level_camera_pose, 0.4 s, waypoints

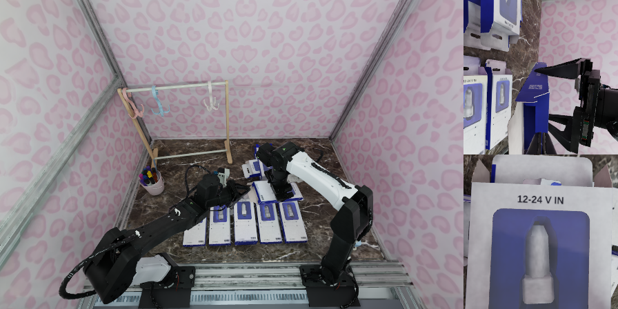R 188 703 397, 11 99 5, 27 2 -96, 89. L 58 664 378, 86 30 42, 30 -95 6, 0. Camera 876, 0 77 64, 100 0 0
R547676349511599505527502404089 L514666345586530542530405506000

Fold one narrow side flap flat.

R545676348511599505530502405087 L508668350581532548533406508000
